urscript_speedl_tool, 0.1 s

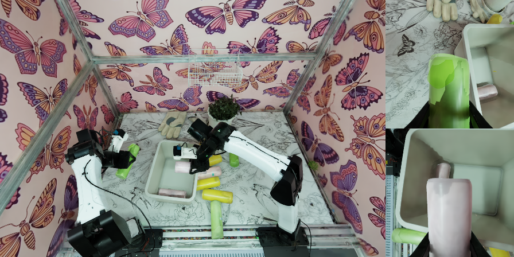R -9 684 347, -45 88 -13, -2 13 99, 36. L -275 662 377, 36 81 46, 93 -25 -27, 42. Camera 883, -1 77 63, 100 1 0

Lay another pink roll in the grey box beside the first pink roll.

speedl(in_tool([0.068, 0.063, 0.194, -0.01, -0.08, 0.24]), a=5) # right
rq_move(200) # right
speedl(in_tool([0.000, 0.000, 0.000, 0.00, 0.00, 0.00]), a=5) # left
rq_move(198) # left
